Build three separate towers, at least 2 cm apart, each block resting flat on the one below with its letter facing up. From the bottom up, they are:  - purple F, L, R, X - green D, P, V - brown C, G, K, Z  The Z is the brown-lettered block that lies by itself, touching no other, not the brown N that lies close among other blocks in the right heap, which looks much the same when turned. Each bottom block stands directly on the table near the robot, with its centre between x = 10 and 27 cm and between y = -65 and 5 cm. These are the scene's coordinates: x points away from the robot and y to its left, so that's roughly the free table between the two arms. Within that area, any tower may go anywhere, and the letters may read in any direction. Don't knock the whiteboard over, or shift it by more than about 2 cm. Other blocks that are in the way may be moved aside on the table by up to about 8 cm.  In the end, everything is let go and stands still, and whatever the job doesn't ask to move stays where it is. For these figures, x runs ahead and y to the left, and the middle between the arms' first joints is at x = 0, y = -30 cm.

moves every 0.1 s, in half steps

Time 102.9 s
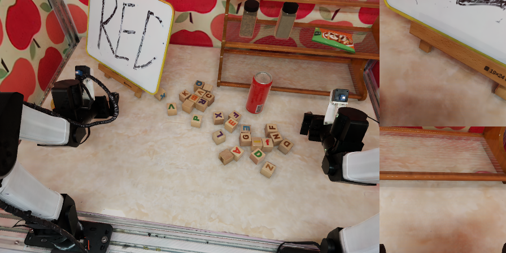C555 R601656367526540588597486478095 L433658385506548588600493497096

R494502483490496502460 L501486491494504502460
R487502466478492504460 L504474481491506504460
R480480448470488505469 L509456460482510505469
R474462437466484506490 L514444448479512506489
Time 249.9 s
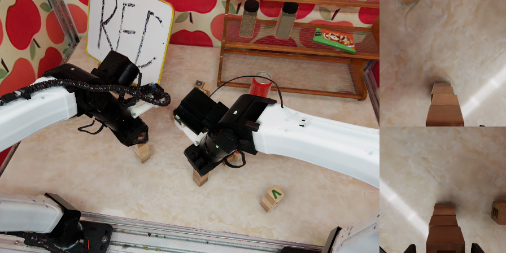C555 R509644326478594527576499565045 L470643342525594521565500424045

R515420490496500495500 L492418486
R514418491497500497500 L493414488
R512420493 L495416491
R510444492499500496500 L495442491497502503500
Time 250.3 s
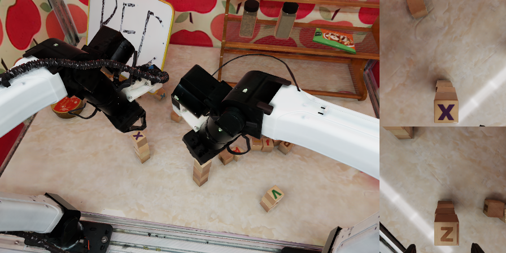C555 R508631326476593528575500566045 L470630343527594523565501424045

R510464492 L494468489
R512488491496500495500 L493488488495502504500
R511494494 L496492491
R505494496 L498490494
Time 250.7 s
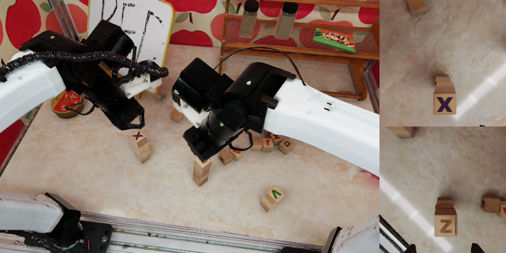C555 R509629325477594527575500566045 L470628342525594521565500424045

R504492499 L499490496
R502492499 L499490498
R502492499 L499488498
R502492499 L499490498
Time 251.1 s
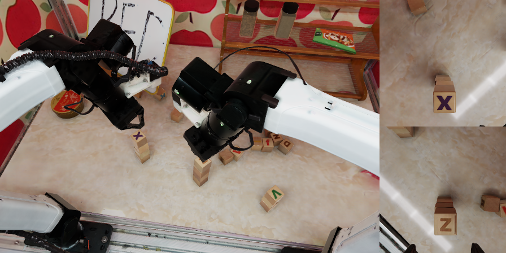C555 R509628325477594527575500566045 L470628342525594521565500424045

R502494499 L499494498
hold
hold
hold
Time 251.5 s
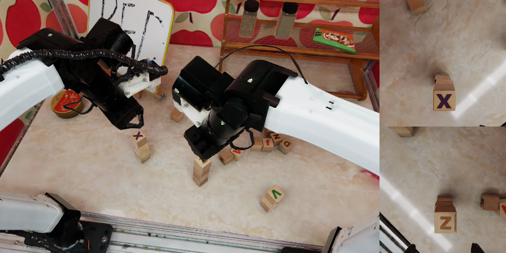C555 R509628325478594526575500566045 L469627342525595521565500424045

hold
hold
hold
hold
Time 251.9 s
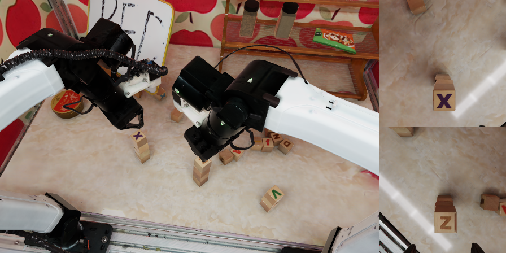C555 R509628325478594526575500566045 L469627342525595521564500423045

hold
hold
hold
hold
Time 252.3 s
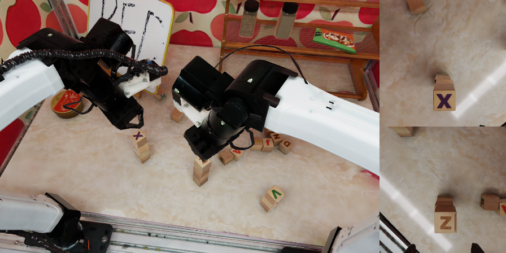C555 R509628325478594526575500566045 L469627342525595521564500423045

hold
hold
hold
hold
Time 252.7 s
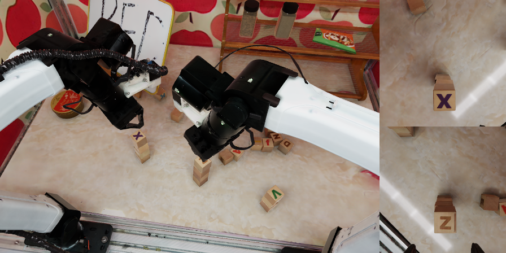C555 R509628325478594526575500566045 L469627342525595521564500423045

done
